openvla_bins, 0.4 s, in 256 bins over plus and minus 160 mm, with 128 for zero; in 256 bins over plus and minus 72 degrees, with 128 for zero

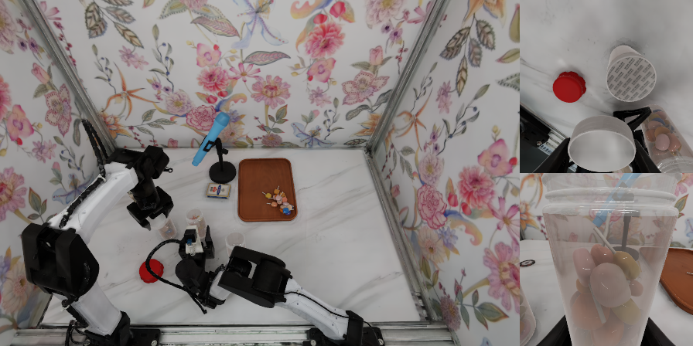R -201 189 915, -6 -77 64, 100 -6 2, 54. L -304 139 817, -4 67 74, 65 -54 53, 55. Camera 894, 0 -64 -76

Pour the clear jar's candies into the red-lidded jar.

193 116 81 123 147 112 94 164 141 132 128 132 118 108
